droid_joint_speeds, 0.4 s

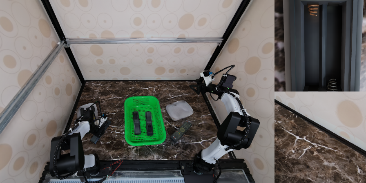R joints -22 97 81 -23 -57 -35, 455 -339 274, 71 62 -34, 66 -75 0, 75. L joints 11 78 31 -30 11 39, 233 317 18, 26 -15 -95, -49 -87 0, 47. Camera -129 65 881, 65 -1 -76, -1 -100 1

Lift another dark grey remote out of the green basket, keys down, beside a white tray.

[0.00, 0.00, 0.00, 0.00, 0.00, 0.00, 0.20, 0.00, 0.01, 0.00, 0.01, 0.00, 0.02, 0.96]
